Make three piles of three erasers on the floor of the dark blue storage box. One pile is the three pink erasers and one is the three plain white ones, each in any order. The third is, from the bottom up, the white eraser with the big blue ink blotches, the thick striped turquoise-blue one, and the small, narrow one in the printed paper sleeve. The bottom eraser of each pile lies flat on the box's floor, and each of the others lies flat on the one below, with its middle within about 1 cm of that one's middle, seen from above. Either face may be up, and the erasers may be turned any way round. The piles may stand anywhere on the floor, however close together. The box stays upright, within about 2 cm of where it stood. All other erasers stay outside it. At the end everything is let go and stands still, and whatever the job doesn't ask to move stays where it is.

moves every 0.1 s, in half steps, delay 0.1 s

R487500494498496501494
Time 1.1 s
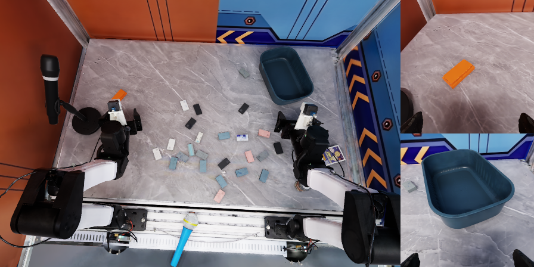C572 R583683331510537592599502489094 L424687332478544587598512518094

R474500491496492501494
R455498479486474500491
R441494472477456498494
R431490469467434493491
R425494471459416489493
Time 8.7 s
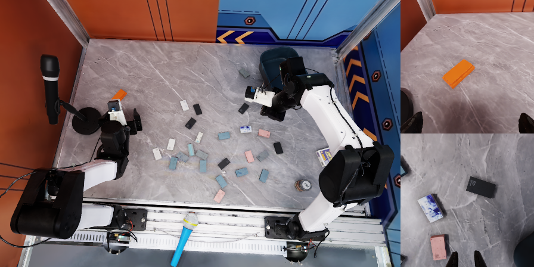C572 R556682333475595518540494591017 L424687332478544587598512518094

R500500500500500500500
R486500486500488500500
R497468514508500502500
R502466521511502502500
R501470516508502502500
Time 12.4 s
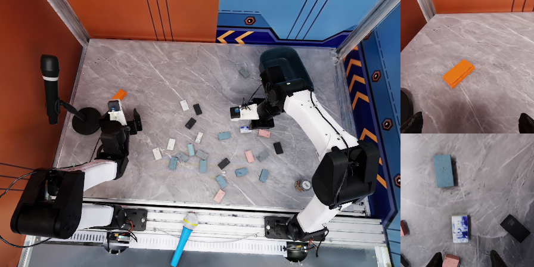C572 R542688321469595504494493600049 L424687332478544587598512518094

R498532494498500497500
R497534502498500497500
R498546501497500495500
R501554502496500493500
R503564501494502494500
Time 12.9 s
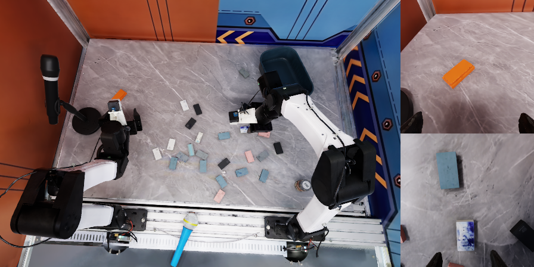C572 R542692320470595504493494600049 L424687332478544587598512518094

R504566499494502494500
R507564503497502495500
R505554504497502495500
R504546507
R504536507
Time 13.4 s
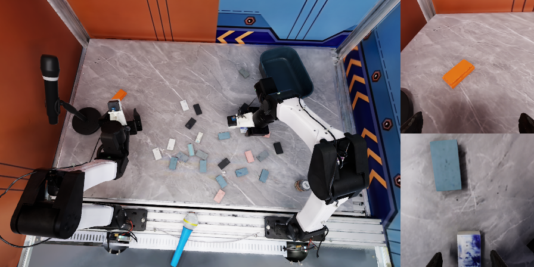C572 R542701319470595502492496600049 L424687332478544587598512518094

R506528501497502495500
R506524498497502495500
R508524497496502493500
R508522497496502493500
R506520498496502493500
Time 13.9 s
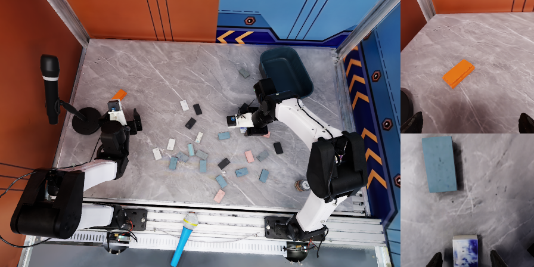C572 R541702320470595503492495600049 L424687332478544587598512518094

R506518498497502495500
R504512499
R503506501
R503504501
R503504501
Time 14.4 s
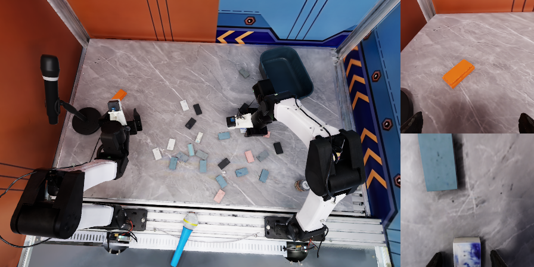C572 R542704320471596501493496600049 L424687332478544587598512518094

R503504501
R503504501
hold
R503504501
R503504501
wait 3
R501504497497500499467
R501504497497500499467
R500502500500500500482
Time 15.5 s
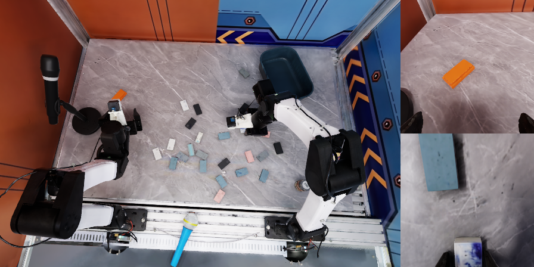C572 R542704320472596501493497600029 L424687332478544587598512518094

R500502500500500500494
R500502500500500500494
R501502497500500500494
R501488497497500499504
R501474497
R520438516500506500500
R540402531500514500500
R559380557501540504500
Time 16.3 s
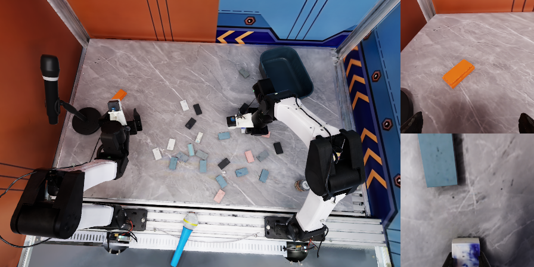C572 R543702321474596501494497600023 L424687332478544587598512518094

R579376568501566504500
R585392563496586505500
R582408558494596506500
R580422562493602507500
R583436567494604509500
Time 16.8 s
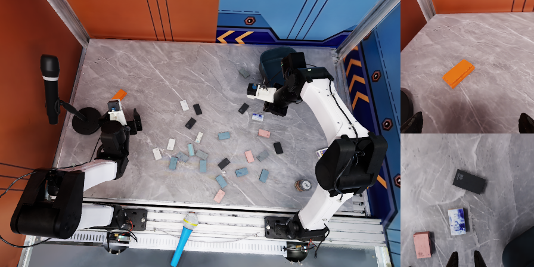C572 R559685337477596516537493593017 L424687332478544587598512518094

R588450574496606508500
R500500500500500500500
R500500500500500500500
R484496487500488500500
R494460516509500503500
